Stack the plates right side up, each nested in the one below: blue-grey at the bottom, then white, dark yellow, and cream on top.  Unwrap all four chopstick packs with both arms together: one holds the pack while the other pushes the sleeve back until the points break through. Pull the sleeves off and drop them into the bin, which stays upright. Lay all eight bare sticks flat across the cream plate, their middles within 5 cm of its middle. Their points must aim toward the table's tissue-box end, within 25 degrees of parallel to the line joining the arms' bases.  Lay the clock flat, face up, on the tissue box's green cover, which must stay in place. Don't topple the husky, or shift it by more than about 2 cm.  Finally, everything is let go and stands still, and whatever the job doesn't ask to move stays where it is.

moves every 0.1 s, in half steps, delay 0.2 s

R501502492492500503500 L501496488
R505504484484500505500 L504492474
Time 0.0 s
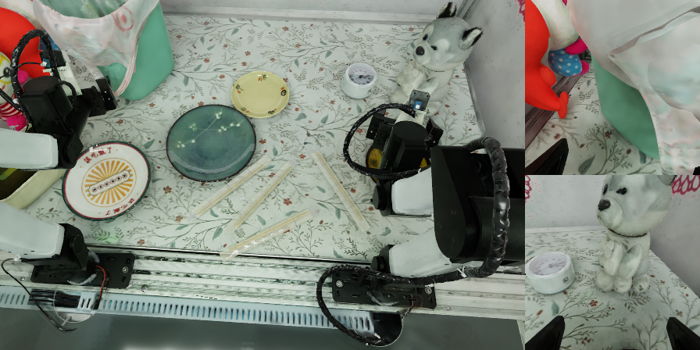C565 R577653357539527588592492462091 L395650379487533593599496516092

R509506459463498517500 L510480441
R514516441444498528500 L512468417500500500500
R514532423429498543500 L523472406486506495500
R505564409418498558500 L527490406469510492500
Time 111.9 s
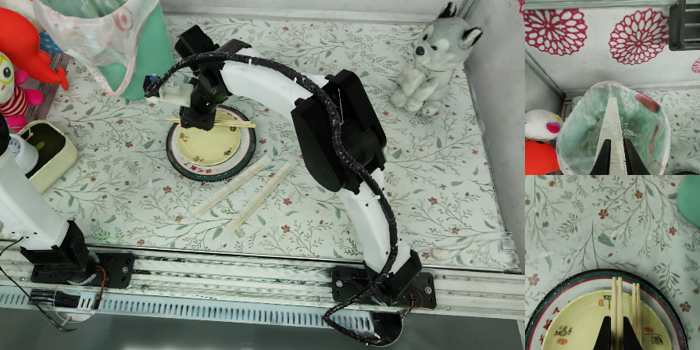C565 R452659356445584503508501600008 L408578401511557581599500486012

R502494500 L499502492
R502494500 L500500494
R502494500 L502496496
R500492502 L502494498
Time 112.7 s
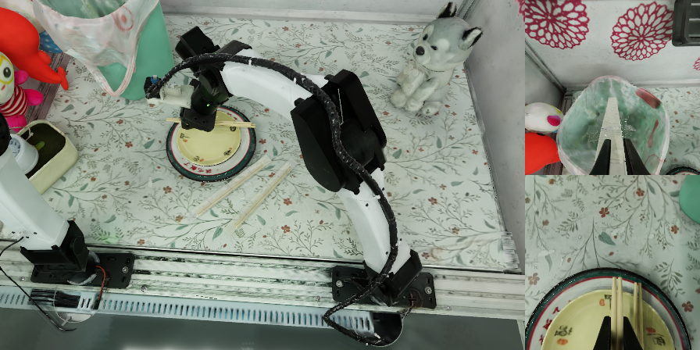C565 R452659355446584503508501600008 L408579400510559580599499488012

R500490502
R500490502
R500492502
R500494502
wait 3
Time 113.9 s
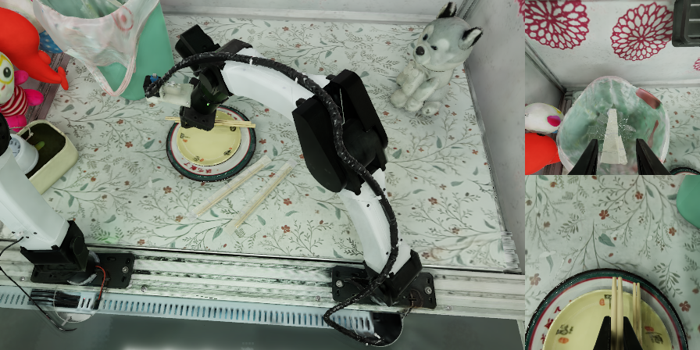C565 R452658356445583504508501600008 L408578400510559580599499488036

R500558500
R498550502 L499492484
R498544502 L498486470
R500540500 L504492440504502500500
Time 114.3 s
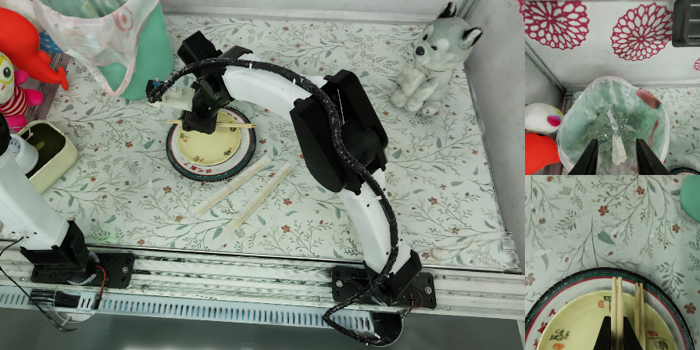C565 R452662355444583504508500600008 L408578400510559580599499488036

R502542498496500496492 L508498413506504500500
R504542498496500494492 L519518398514508499500
R502540498496500494492 L525520408526510496500
R502540498496500494492 L534538417530514496500
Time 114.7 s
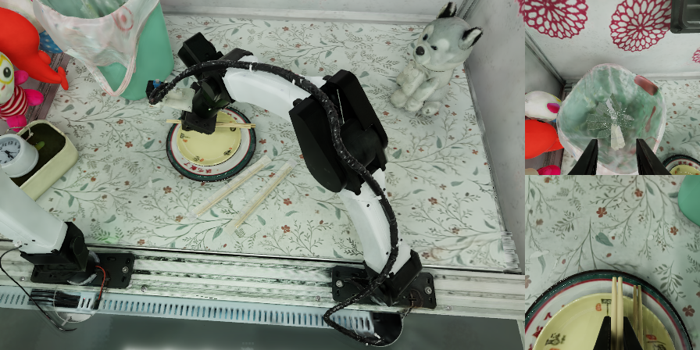C565 R451662356444582505508499600008 L408581387510560579599499488036

R504540498496500494492 L541542427534516496500
R502538498496500494514 L541538435534516496500
R504532498496500496509 L540534437534516494500
R502520498498500496507 L539534435534516494500
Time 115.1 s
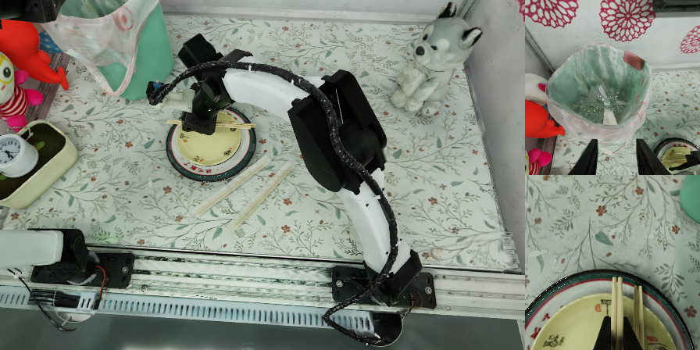C565 R451664356444583504507500600009 L412593370516552584598499482036

R502506498 L539542429534516494500
R500490498502500502500 L539544429530516494500
R498478498 L537542431527516492500
R498456498507500508500 L532532446525512492500
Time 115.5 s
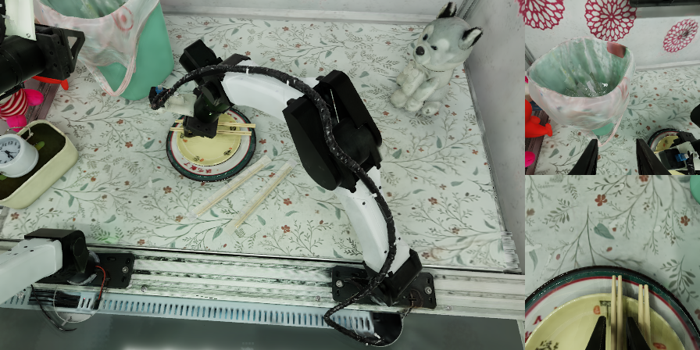C565 R452667356446584503508501600017 L418602357523540589597500475036

R496430500511500511500 L527530454520512493500
R496408500513500513500 L520522470514508495500
R494386504517500517500 L513514479512504495500
R496394504515502515500 L511514491506504498500
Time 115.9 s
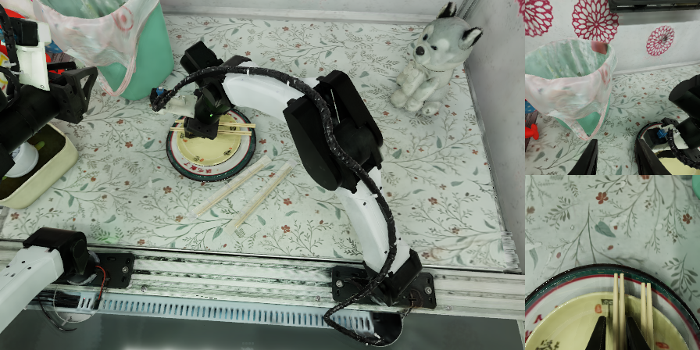C565 R452665355445583504508500600017 L422607347529529591595501469036

R500412502511504511500 L506512498
R518430495496520504500 L502508502
R535438487484536497500 L502508502
R565432477467562490500 L502510502
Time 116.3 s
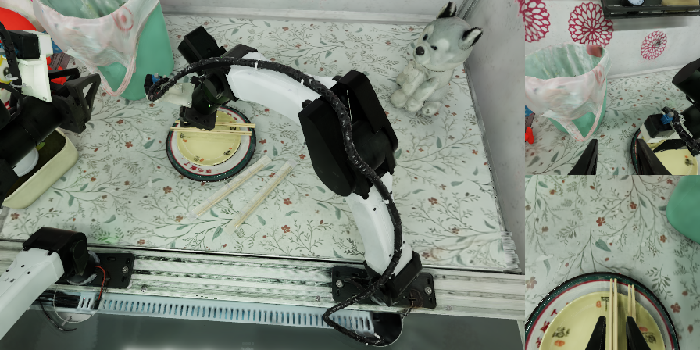C565 R452655356441580509509495599017 L423607346532526591594501467036

R586424470455582485500 L502510502
R602430465451598482500 L500510502
R612442462448606480500 L500506502
R615462460450612478500
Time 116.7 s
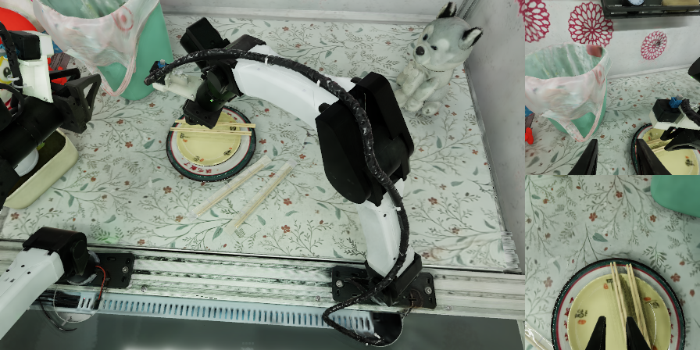C565 R460648353450585512538510592017 L423608346532526591594501467036

R621478459452616477500
R622492461458616477504
R618498465464614479500
R618508467472616478507
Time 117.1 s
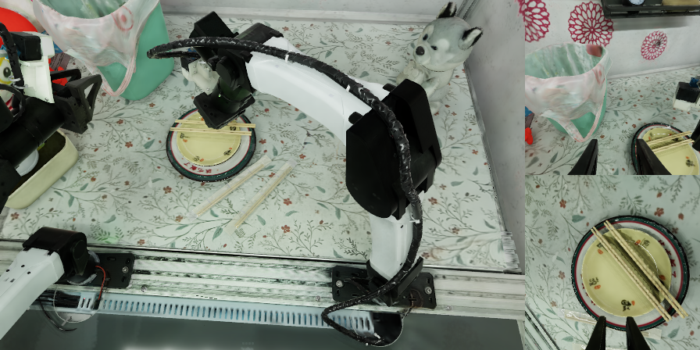C565 R474646346466593512579521558018 L423608346532526591594501467036

R618514469476618478500
R620526469484620477505
R618534471490620477500
R610538474496614478500
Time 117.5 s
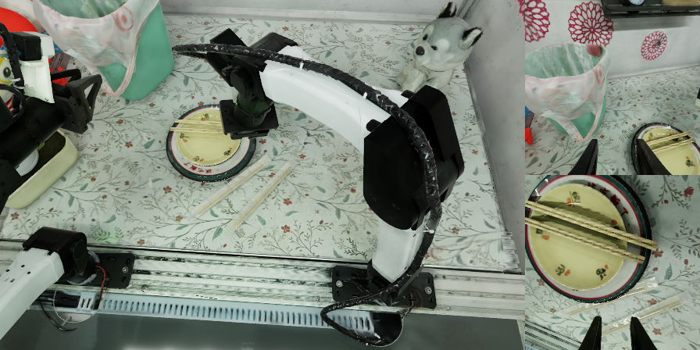C565 R490652340485598511599515507026 L423608346532526591594501467036

R601538481503606480500
R587536490509594483500
R576532494513584485500
R556524502513564489500
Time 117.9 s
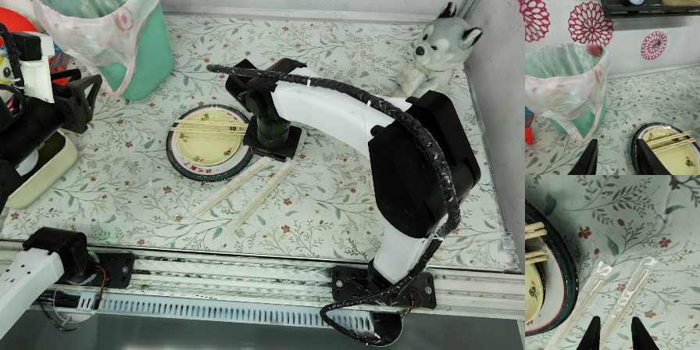C565 R504662334503600508591501459027 L423608346532526591594501467036

R541518507516546493500
R525518514514530497500
R519522513512520497500
R515518513510514497500
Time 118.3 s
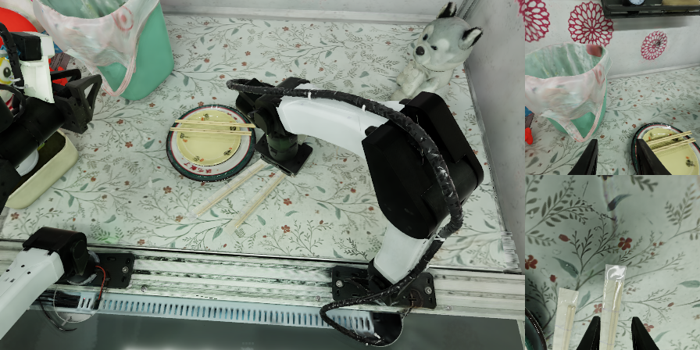C565 R510669332509599509579498439027 L423608346532526591594501467036

R517518511508510495500
R517510509506508496500
R519504507504508494500
R519498507504508494500
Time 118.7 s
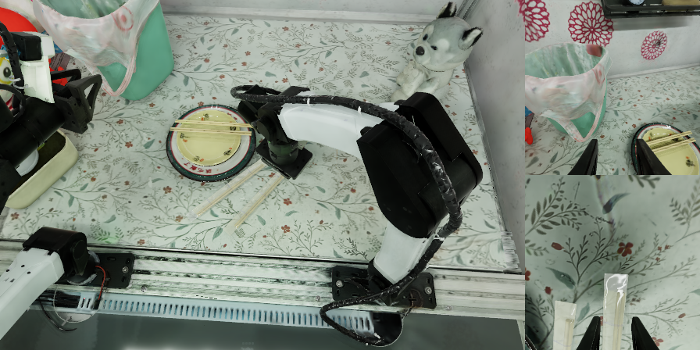C565 R510673333508599512578501437027 L423608346532526591594501467036

R518496505502508494500
R520496503501508492500
R520496503501508492500
R518496503502506494500
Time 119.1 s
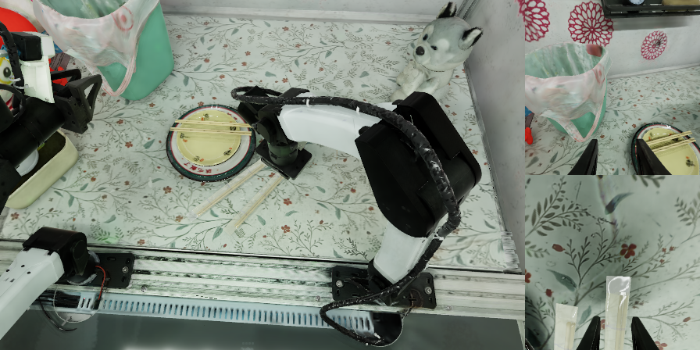C565 R509673334508599513577502437027 L423608346532526591594501467036

R516498499500504494500
R510498497
R506498496
hold
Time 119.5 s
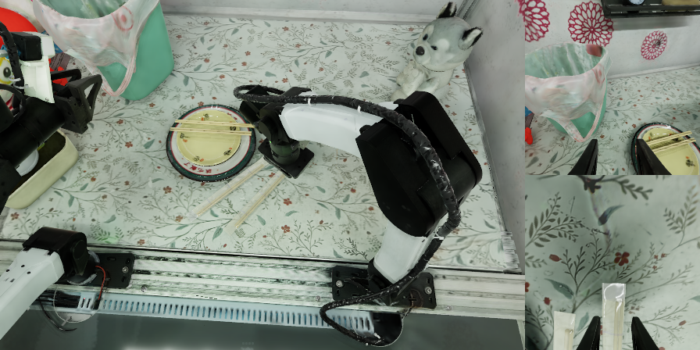C565 R512673334511599513576501434027 L423608346532526591594501467036

hold
hold
hold
hold
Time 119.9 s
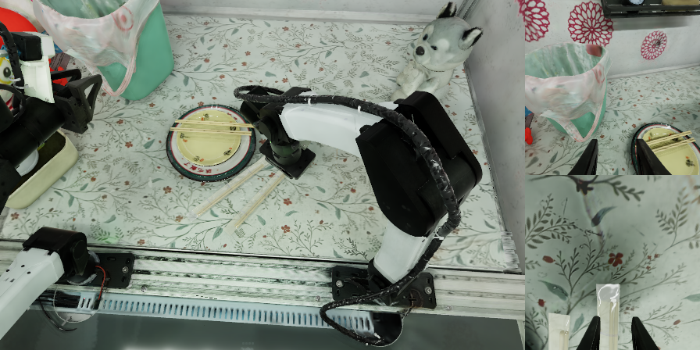C565 R512673334512599512575499434027 L423608346532526591594501467036

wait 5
R496500500
R496504502
R496510502
R496518502
R494524502
R496530500
R500528498
R502526498
R502520498
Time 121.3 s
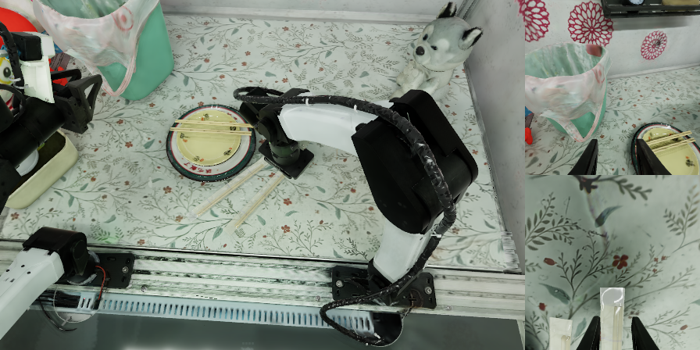C565 R512675334511599513575500434027 L423608346532526591594501467036

R502516498
R502514496
R502512496
R504512496
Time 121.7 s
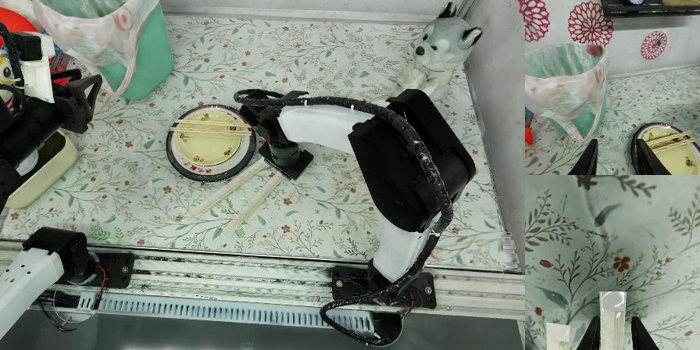C565 R511676335511599513575501434027 L423608346532526591594501467036

R504512496
R502508498
hold
R498502500500500500473
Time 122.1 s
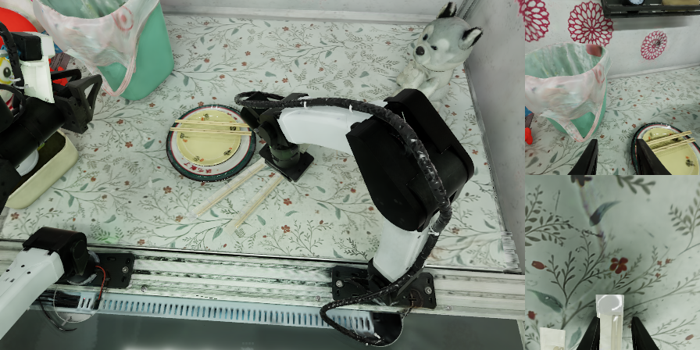C565 R512677334511599513575500434027 L423608346532526591594501467036

R498502500500500502473
R500502498500500500487
R500502498500500500487
R500502498500500500487
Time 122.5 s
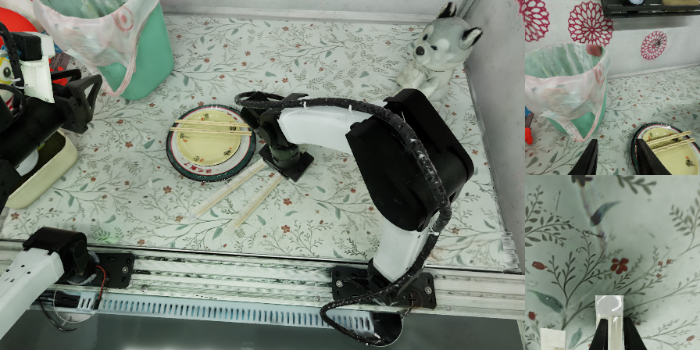C565 R512677334511599513575500434013 L423608346532526591594501467036

R500494498
R500486498
R504464502 L516506495
R506444504498500500490 L531512490502504500500
R526428520492502503490 L565524479506510502500
R539414539490502507490 L580526474512508501500
R564416555487502511490 L594522471520508499500
R576422557481498511490 L593516477524502496500
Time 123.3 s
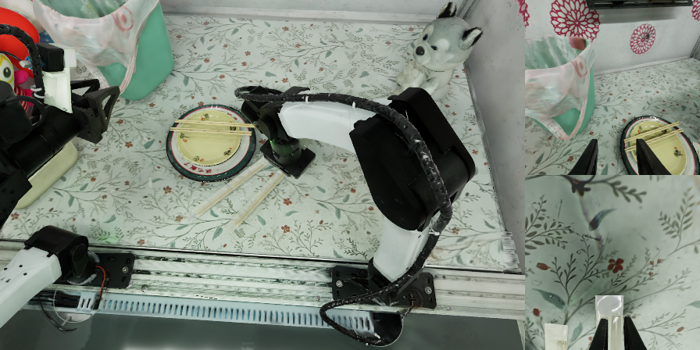C565 R515672338511599510573498432013 L435615342542529586590502456036

R584428558477494516490 L589510484525498490500
R587432560475490518490 L591506487525496488500
R580446552473488520490 L593502487525496482500
R571452541475488520490 L595494487526496476500
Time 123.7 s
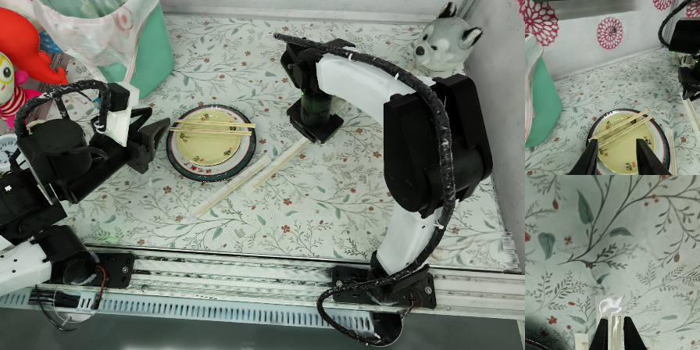C565 R529661352505600504569500427013 L455625334552527581582508444036

R554456526479486520490 L599488485524498470500
R541458517483488519490 L603484482524502466500
R524466504485488515490 L607482480521504462500
R512472499489490513490 L611476478519506459500
